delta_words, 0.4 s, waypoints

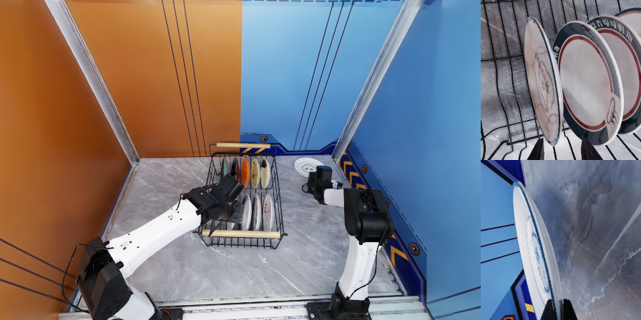R 369 784 654, 13 55 82, -9 84 -54, 5. L -21 657 385, 24 87 43, 96 -16 -22, 30. Camera 852, 1 71 70, 100 -1 0

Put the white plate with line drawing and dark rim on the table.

R right 4 down 31 away 3 tipaway 0 close 5 L right 11 down 35 away 19 tipaway 0 open 1
